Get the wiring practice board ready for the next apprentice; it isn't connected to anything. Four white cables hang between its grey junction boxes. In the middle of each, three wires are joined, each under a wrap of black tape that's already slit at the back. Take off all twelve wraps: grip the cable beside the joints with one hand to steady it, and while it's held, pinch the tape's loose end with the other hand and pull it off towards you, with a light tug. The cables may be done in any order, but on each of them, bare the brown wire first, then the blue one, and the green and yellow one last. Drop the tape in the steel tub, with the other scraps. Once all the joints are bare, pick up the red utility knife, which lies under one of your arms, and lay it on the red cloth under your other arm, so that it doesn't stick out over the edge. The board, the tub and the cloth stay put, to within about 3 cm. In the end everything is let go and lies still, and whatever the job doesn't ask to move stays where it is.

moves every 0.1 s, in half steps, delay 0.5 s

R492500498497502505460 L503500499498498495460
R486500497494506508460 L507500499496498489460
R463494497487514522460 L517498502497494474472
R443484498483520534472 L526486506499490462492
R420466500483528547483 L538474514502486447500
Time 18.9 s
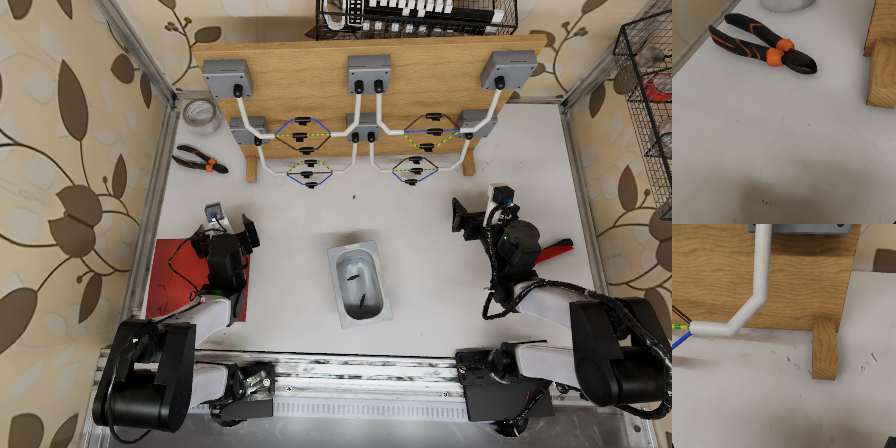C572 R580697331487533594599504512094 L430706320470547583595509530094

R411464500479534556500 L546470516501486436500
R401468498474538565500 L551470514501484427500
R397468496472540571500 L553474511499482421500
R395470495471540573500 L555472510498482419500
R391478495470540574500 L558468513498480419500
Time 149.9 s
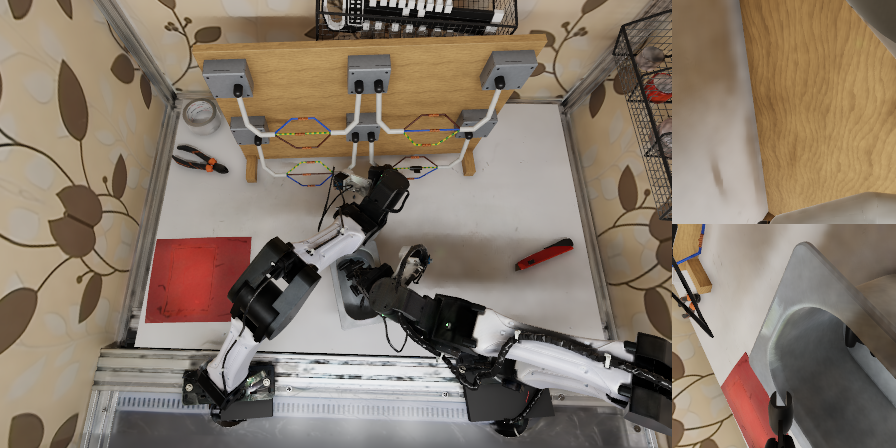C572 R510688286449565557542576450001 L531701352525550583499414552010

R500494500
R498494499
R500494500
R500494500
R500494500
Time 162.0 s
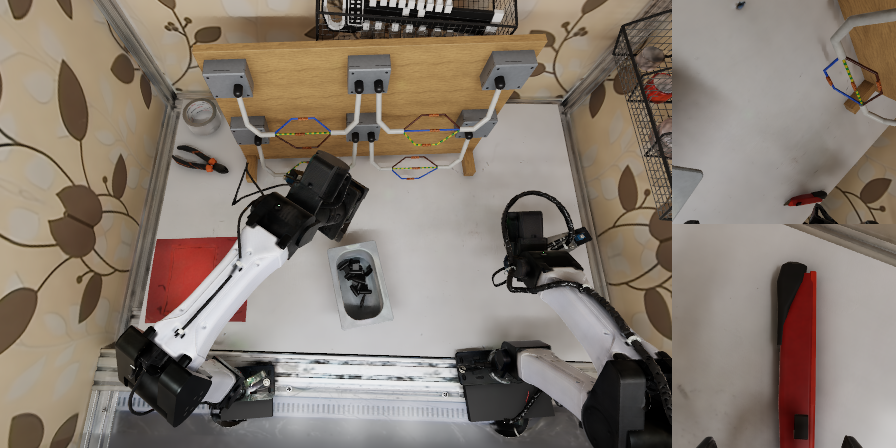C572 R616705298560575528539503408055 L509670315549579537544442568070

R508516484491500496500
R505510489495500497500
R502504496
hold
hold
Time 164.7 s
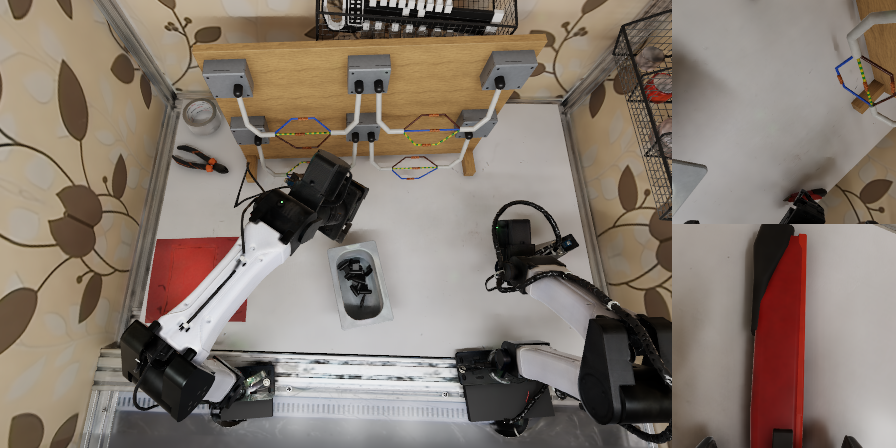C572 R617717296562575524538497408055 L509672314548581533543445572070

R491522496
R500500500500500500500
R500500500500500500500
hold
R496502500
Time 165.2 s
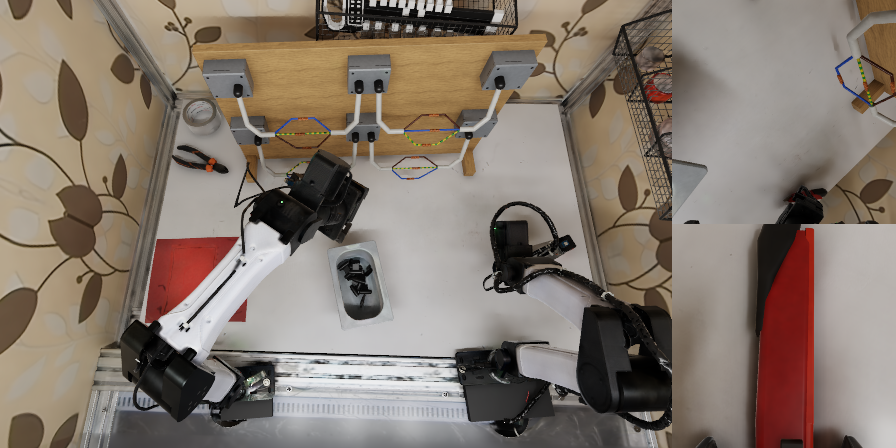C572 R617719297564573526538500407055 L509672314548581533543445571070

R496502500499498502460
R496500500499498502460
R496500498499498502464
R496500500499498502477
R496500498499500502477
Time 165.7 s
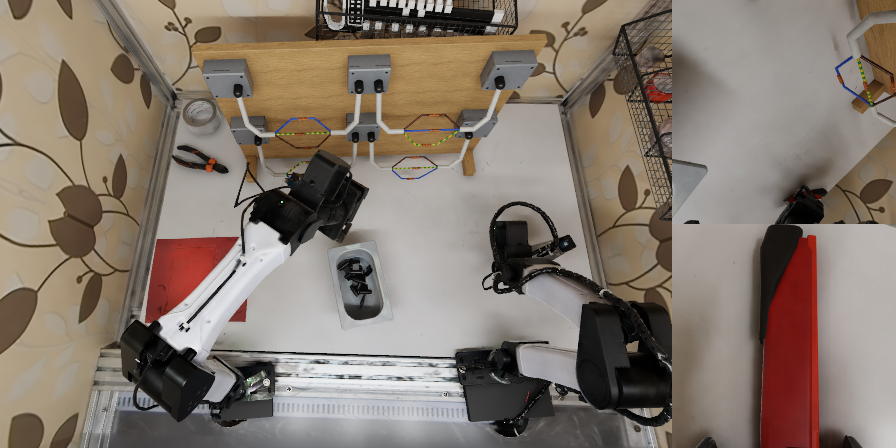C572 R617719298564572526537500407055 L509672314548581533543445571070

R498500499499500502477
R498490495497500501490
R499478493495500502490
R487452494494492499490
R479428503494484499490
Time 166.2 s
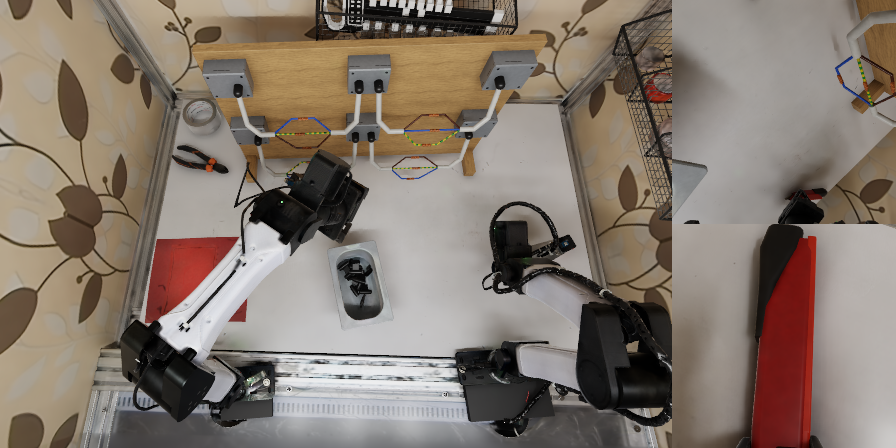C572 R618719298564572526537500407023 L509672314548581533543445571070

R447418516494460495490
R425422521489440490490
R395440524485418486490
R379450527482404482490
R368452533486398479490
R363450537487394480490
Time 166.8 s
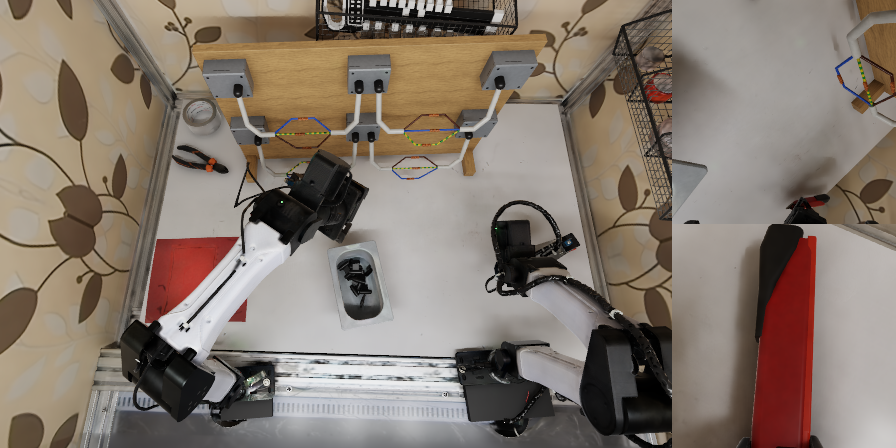C572 R614710297563572529544497410023 L509672314548581533543445571070

R357446541493394479490
R354442542498392477490
R347440543505390476490
R344436545512388477490
R338430547520388477490
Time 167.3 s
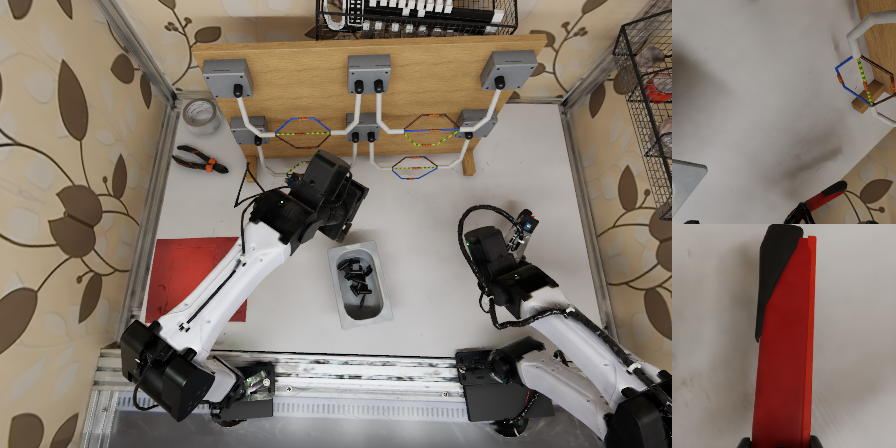C572 R590702301543571555587483454023 L509672314548581533543445571070

R332426546525386477490
R334430543527388478490
R336430539526390479490
R356434534526404484490
R372438528524416487490
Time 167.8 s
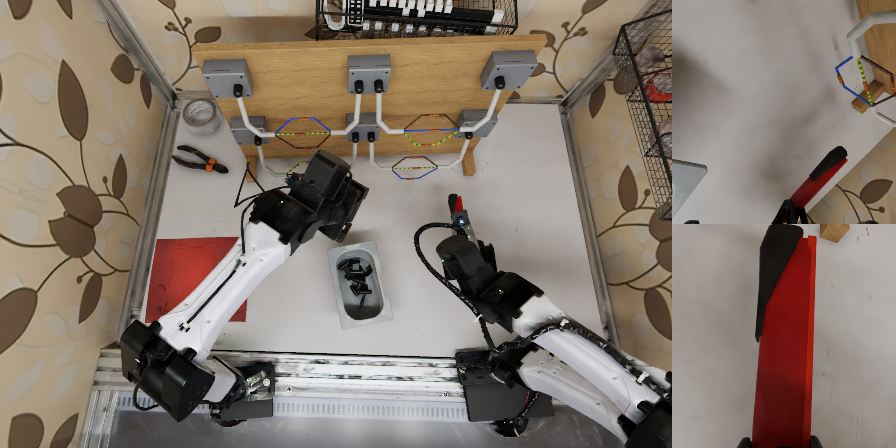C572 R564696305511570570591465521023 L509672314548581533543445571070

R403448524521438495490 L504506504503500499500
R428454520518458500490 L509512509
R449460517515474505490 L522530520
R461462516513486509490 L531548529504500497500
R463462515512490512490 L537568534
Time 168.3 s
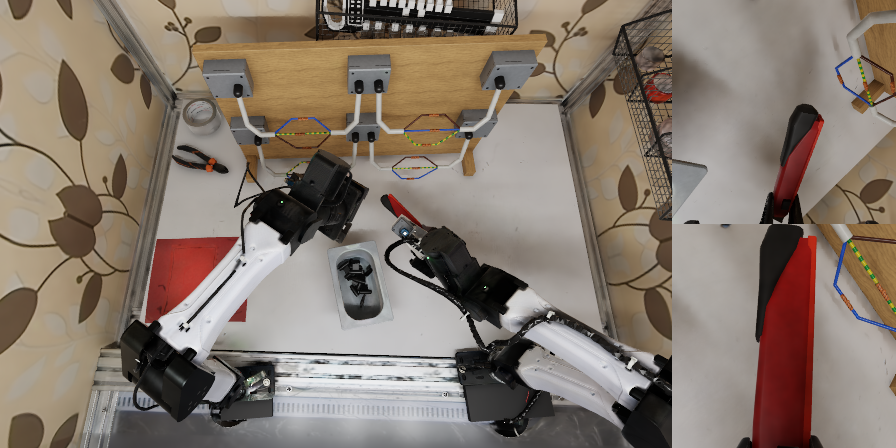C572 R541691309478568570555449566023 L509672314548581533543445571070

R465460516511494514490 L540580531
R465460516510494516490 L535578524
R467460517510494516490 L529570519496498503500
R470466516509496513490 L521556512
R479476510506498510490 L513548506496496503500
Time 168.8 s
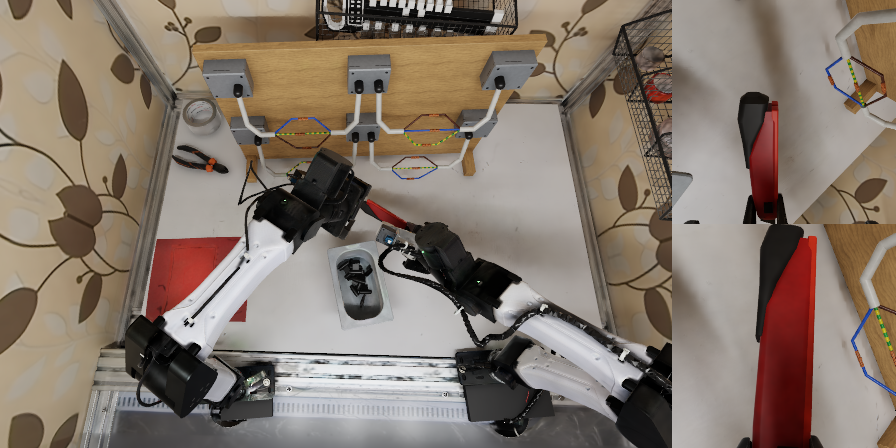C572 R536690309472568568540444572023 L512674318550579535542442570070

R488488505504498506490 L508536502
R496496503 L504532500
L503534499496498504500
R504502500 L501536498496498504500
R504504500 L499534497496498504500
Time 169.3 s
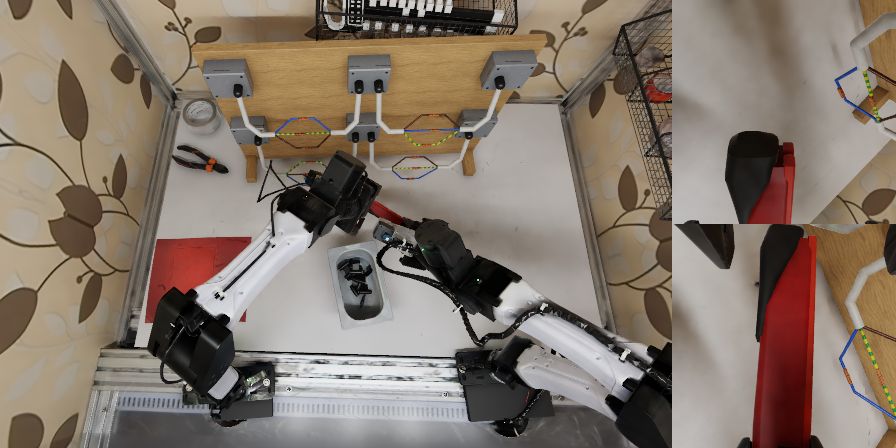C572 R533686311467563570542443571023 L517683321550579534543443570070

R504504500 L499532497496498504500
R503504499 L499530497494498504500
R503504499 L499522497
R503504499 L499510497
R503504499
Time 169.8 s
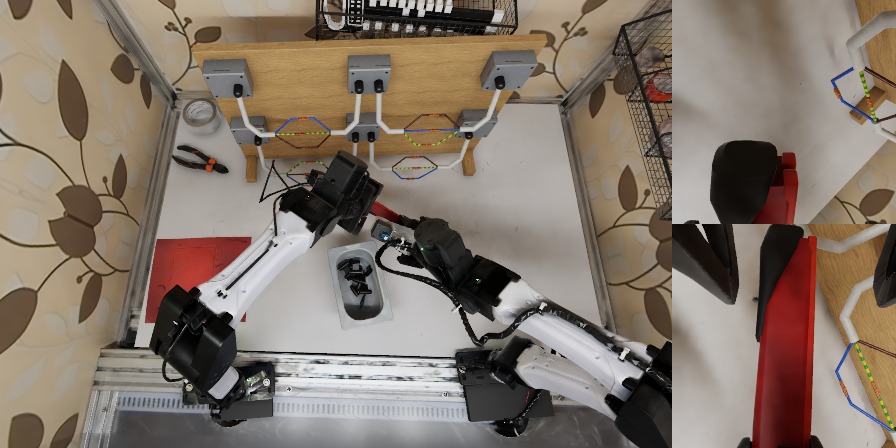C572 R532685311465562570542443571023 L518683322550579535543442569070

R503504499
R503504499
R503504499
R503504499
R503504499
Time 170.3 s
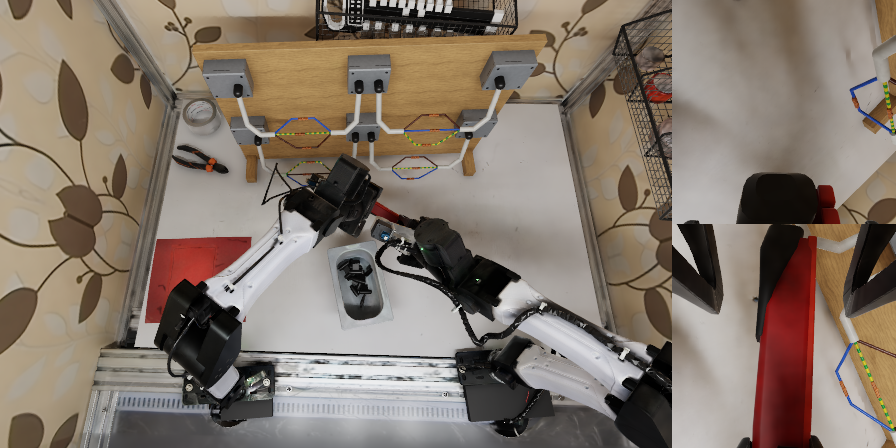C572 R532685311465562570542443571023 L518688321549581533543445572070

R503504499
R503502499
R503502499
R503502499
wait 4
L500498500502500501460
L500498500502500501460
L500498500500500500460
L499498502500500500470
L499498502500500500472
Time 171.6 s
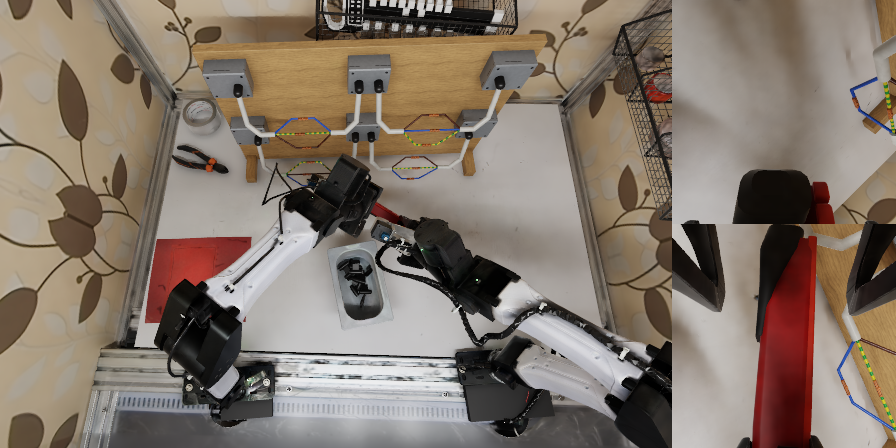C572 R532685311466563570542443571023 L518688321549581533543445572070

L499498502500500500472
R501500498500500500533 L499498502500500500472
R499498497500500500533
R500498500500500500527
hold
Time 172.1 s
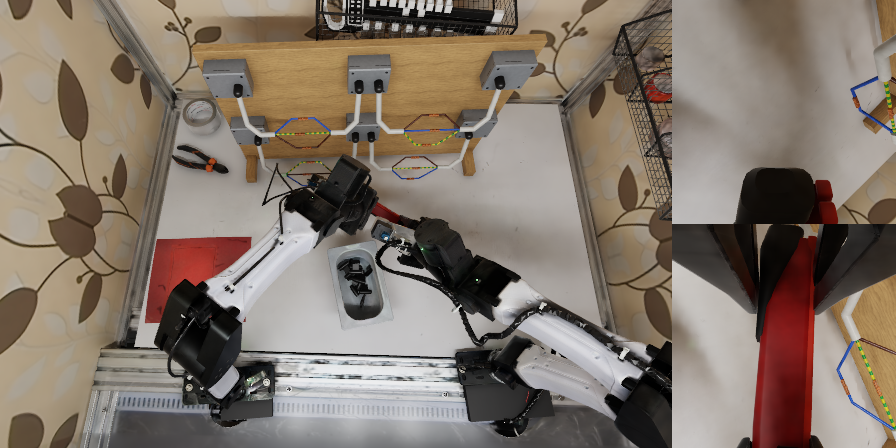C572 R532685311466562570542443571023 L518688321549581533543445572030

R504496491
R509492482499500497500
R523482462496502496500 L492498507
R534478445493502492500 L480496513
R546472429493502492500 L455490500502504501490
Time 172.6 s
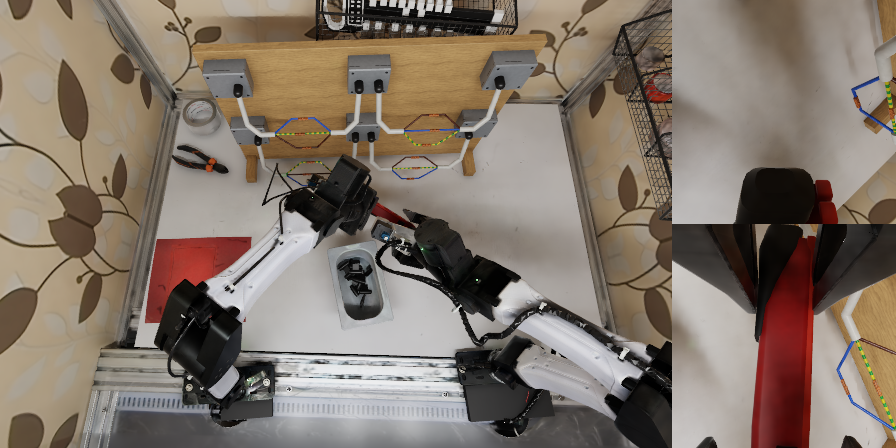C572 R532685311466562570542443571055 L518688321548581533543445572030

R556470423491504491500 L429482489501504503490
R557476430493504492500 L403466448498510508490
R553484439493504492500 L393452409498518513490
R538492459495504493500 L386456383496538516490
R524496474496504494500 L380472373494556521490
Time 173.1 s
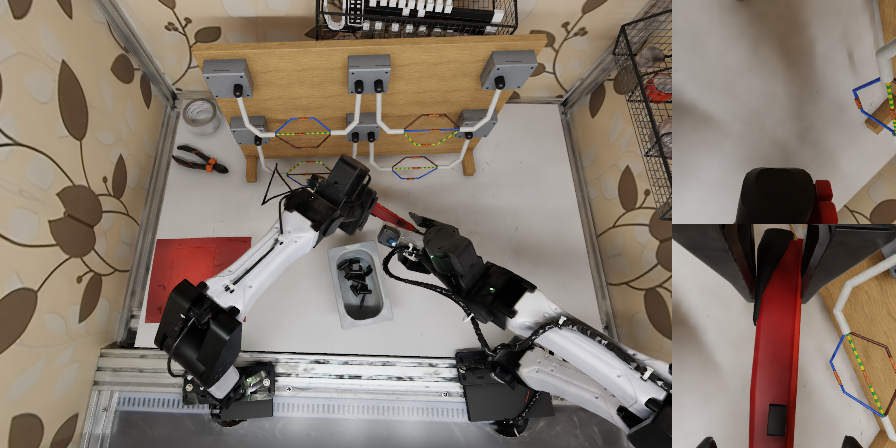C572 R535679305464561570542443571055 L516688322548581533544445571030

R512498488496504496500 L363510390488578528490
R504498496 L351540399485596535490
R503494499 L345564416482608540490
R499492502 L347568426484618541490
R499490502 L351572444484624541490
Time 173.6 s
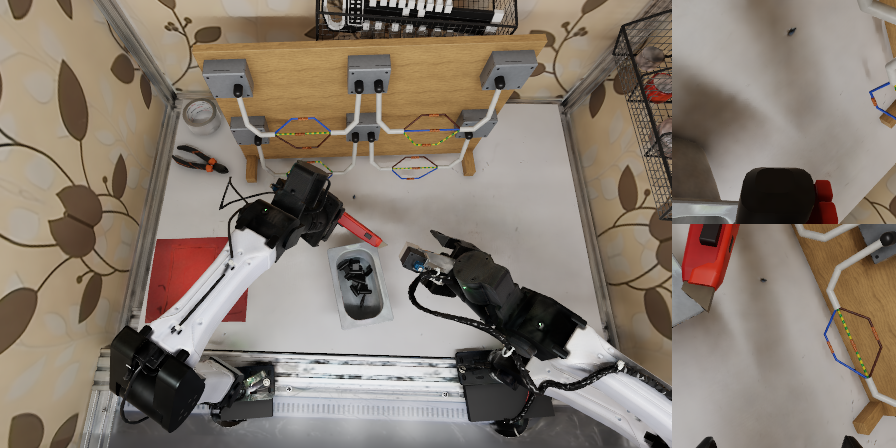C572 R543672294464561570542443571055 L494678310545584531555447565030

R499490502 L349570458484626541490
R499490502 L344570467486626542490
R499494502 L340568472485624544490
L340570476485622544490
L341572479482618545490
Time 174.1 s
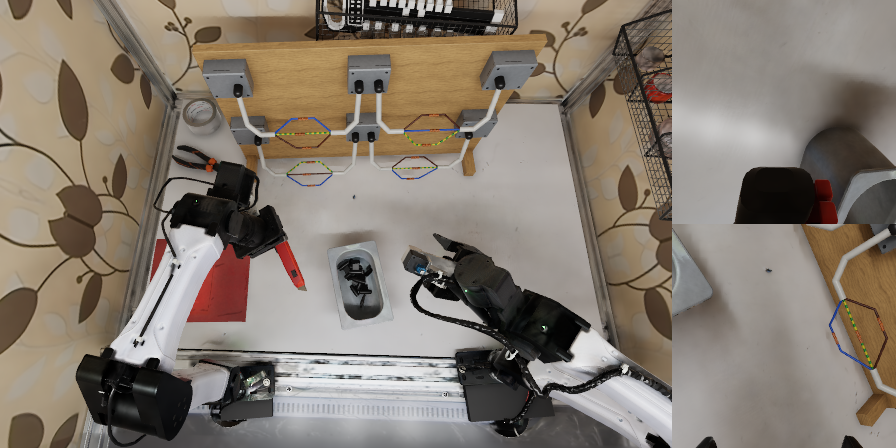C572 R544673293465563569541444572055 L462686299531595503591469527030

L365582480483600539490
L387588484485584530490
L429586489488558519490
L460582496491538509490
L482568496492520503490
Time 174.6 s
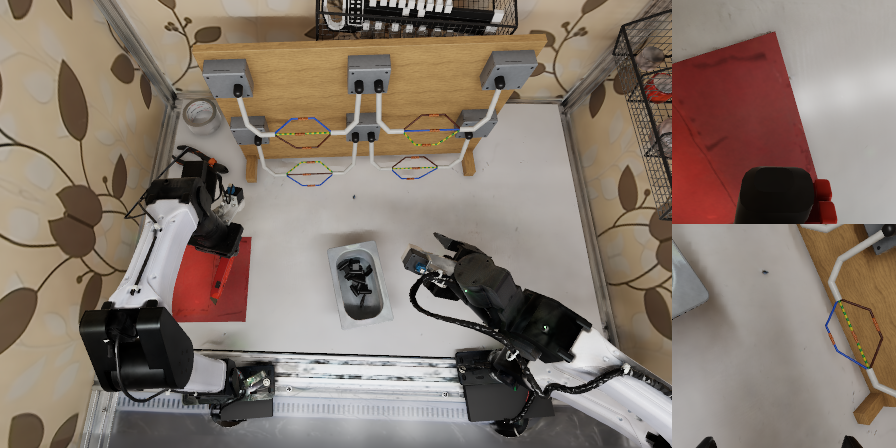C572 R544672294466563570542444571056 L432699298500599488592495461030

L493558492493510501490
L495542484491504500490
L497532479489502499490
L498524477489500499490
L498520477489500499490
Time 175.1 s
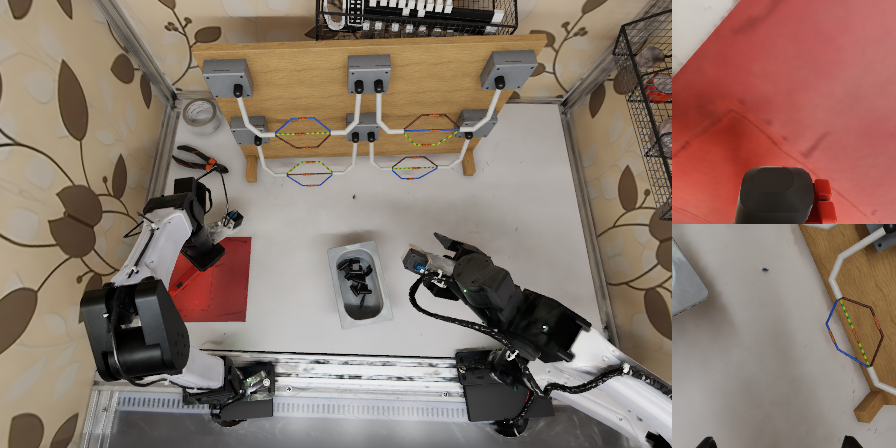C572 R544672294466563570542444571056 L419713296484598486573503432030

L497520474487500498490
L497518474487500498490
L498518472487498498490
L499514475489498499490
L500508482491500500490
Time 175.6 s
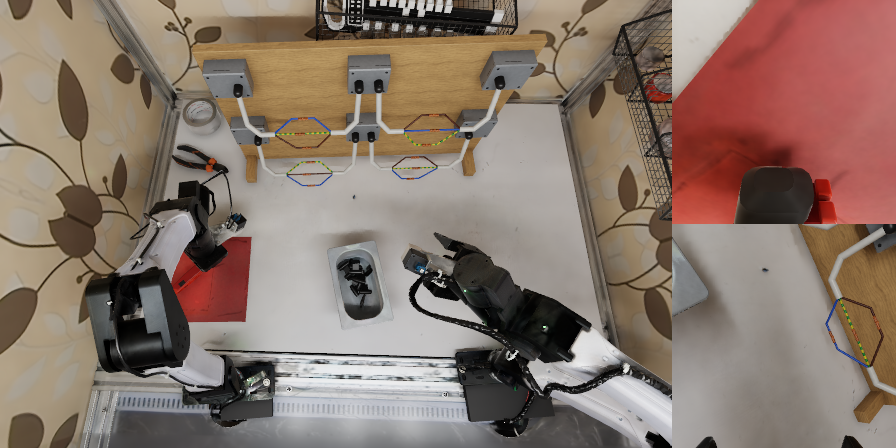C572 R544672294466563570542444571056 L419717297483598488572504430030

L500502491
L501500494
L500498496
hold
hold
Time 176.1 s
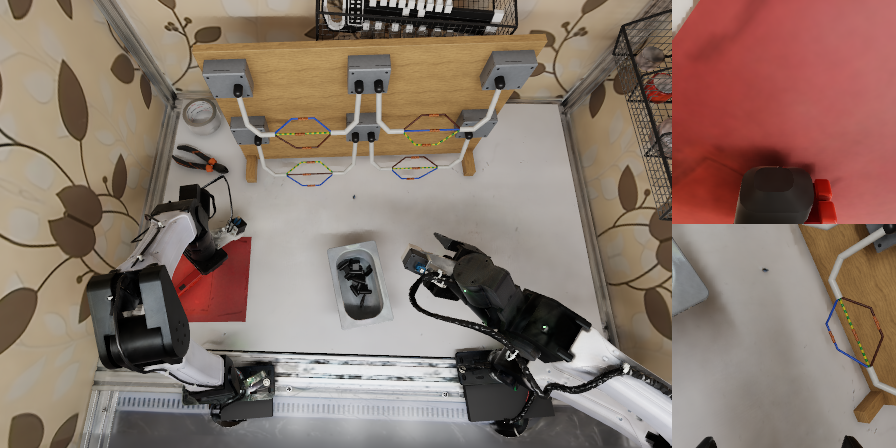C572 R544672294466563570542444571056 L418719295484597484572501430030

hold
hold
L500498504
L500498504
L500498504
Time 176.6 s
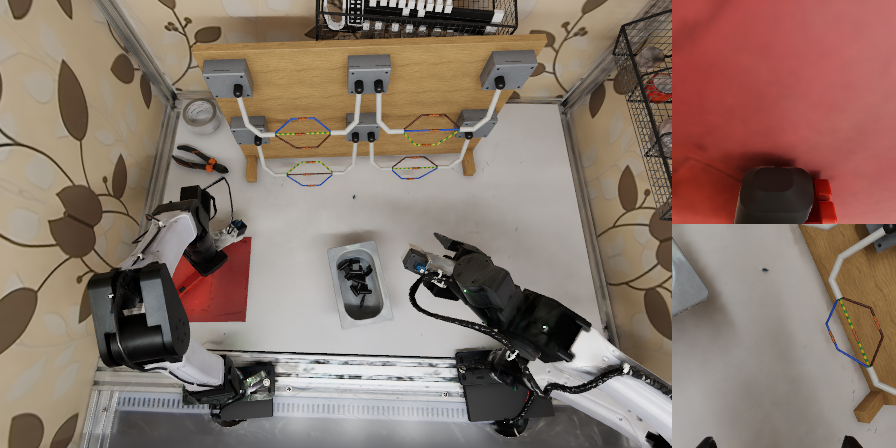C572 R544672294466563570542444571056 L418719294484597482572499430030

L500498504
L500498504
L500498504
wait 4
L501498498500500500540
L501496498500500500540
L500496500500500500536
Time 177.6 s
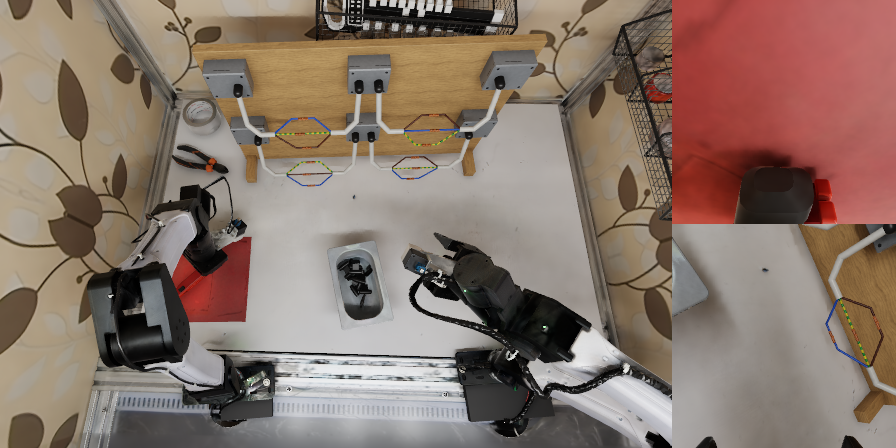C572 R544672294466563570542444571056 L418719294484597482572499430029

L502496501502500501506
L502486501500500500500
L503474499
L505448498498498499500
L508426497
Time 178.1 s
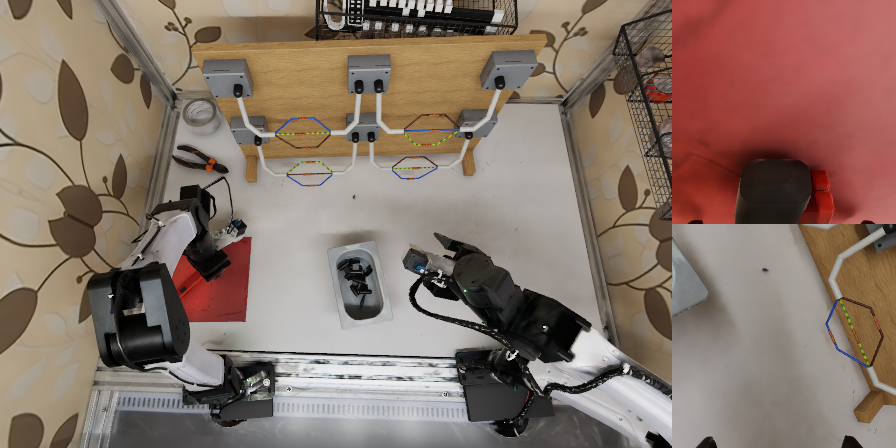C572 R544672294466563570542444571056 L418719294483597482572499430070

L512414499
L512408499
L513430500503498499500
L513452500503500499500
L512474495
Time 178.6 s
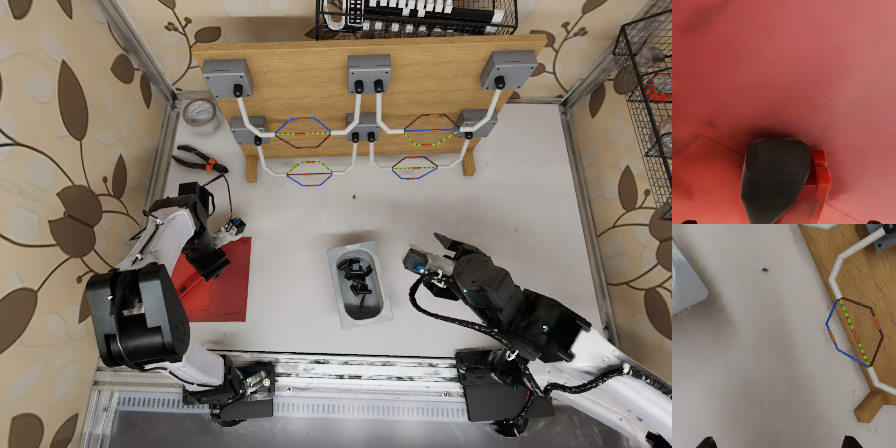C572 R544672294466563570542444571056 L418714294483596480572498430072

L509482495
L507484499
L508484502507498499500
L507486504507498499500
L507486504507498499500
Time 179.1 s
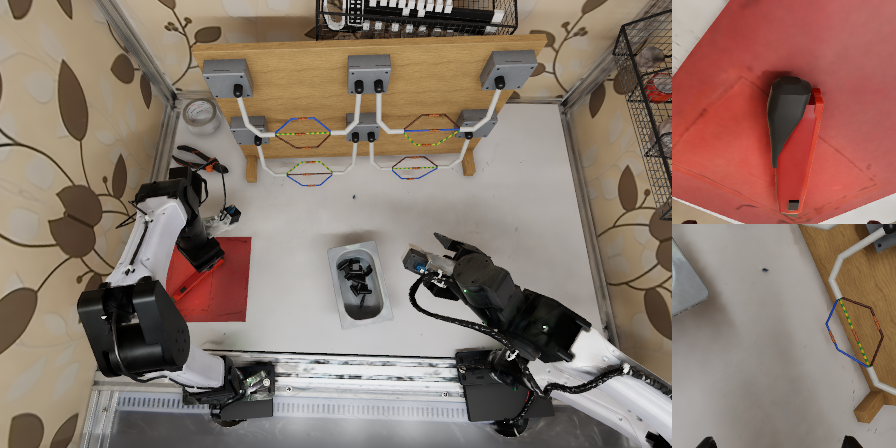C572 R544672294466563570542444571056 L418703296483597480572498430072

L505488503507498499500
L504492502
hold
hold
L503504499
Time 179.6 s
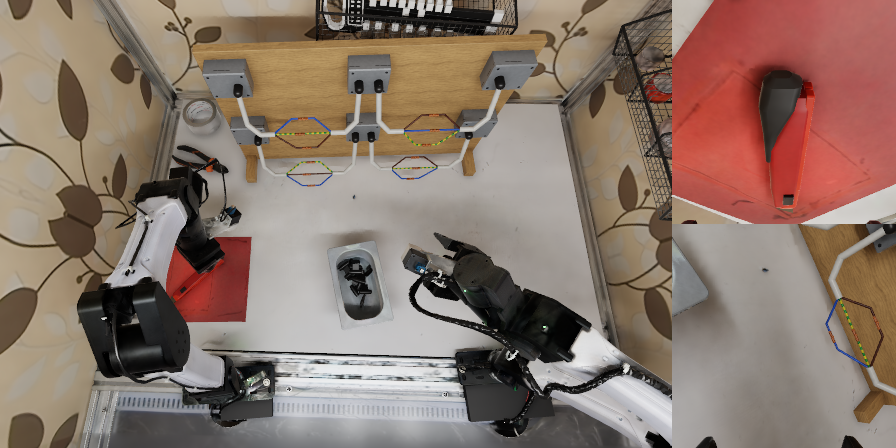C572 R544672294466563570542444571056 L419702295483597480572499430072

L503504499
L503504499
hold
hold
hold
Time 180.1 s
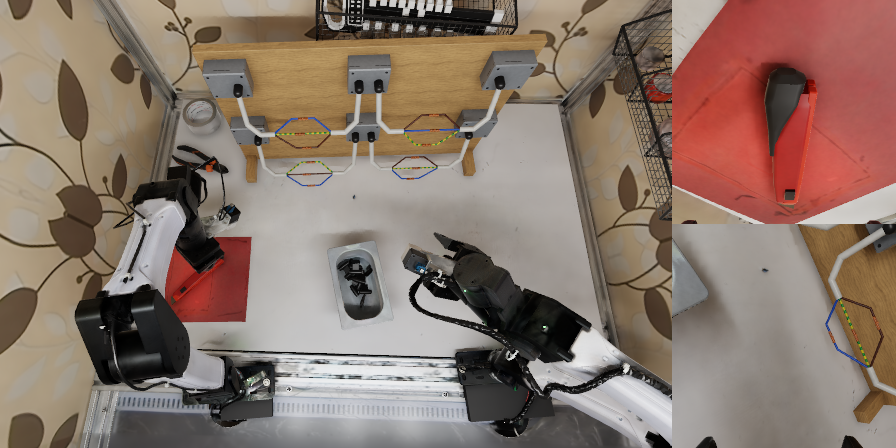C572 R544672294466563570542444571056 L419701296483597483572500431072

hold
hold
hold
hold
hold
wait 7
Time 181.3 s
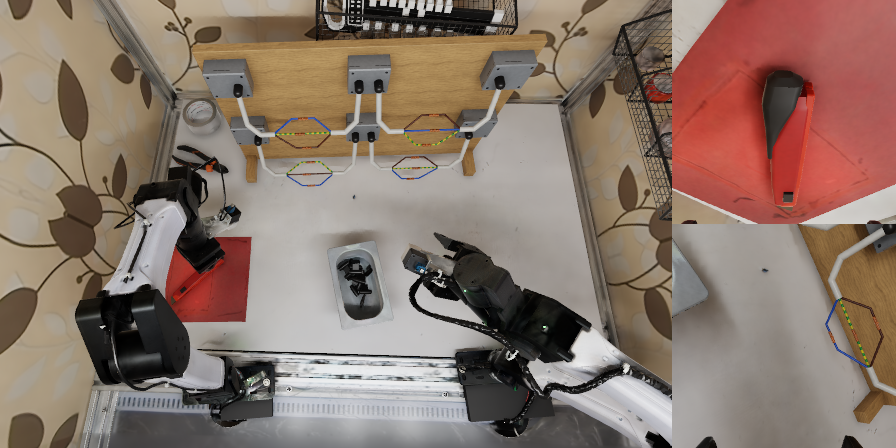C572 R544672294466563570542444571056 L419701296483597483572500431072

done
